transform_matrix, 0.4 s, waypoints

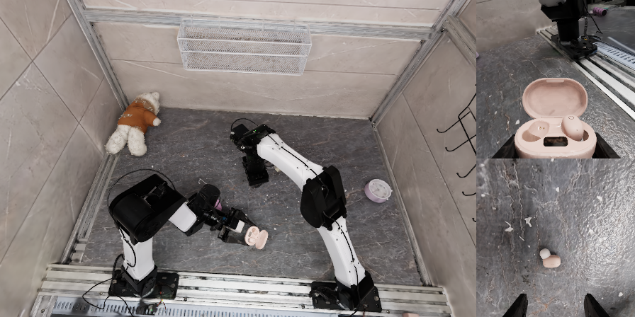R 358 -21 69, 1 -7 -100, -95 -30 1, 49. L 157 -5 63, -32 -93 -20, -92 35 -19, 59. Camera -84 40 869, 55 1 -83, 5 -100 3
right matrix: 0.297 -0.955 0.008 0.358 -0.952 -0.296 -0.075 -0.021 0.074 0.014 -0.997 0.069; gripper: 0.049
left matrix: -0.246 -0.916 -0.316 0.157 -0.120 0.352 -0.928 -0.005 0.962 -0.190 -0.197 0.063; gripper: 0.059

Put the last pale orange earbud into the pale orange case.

right matrix: 0.278 -0.960 0.014 0.364 -0.957 -0.279 -0.085 -0.022 0.086 0.010 -0.996 0.058; gripper: 0.050
left matrix: -0.244 -0.917 -0.316 0.157 -0.121 0.352 -0.928 -0.005 0.962 -0.189 -0.197 0.063; gripper: 0.049
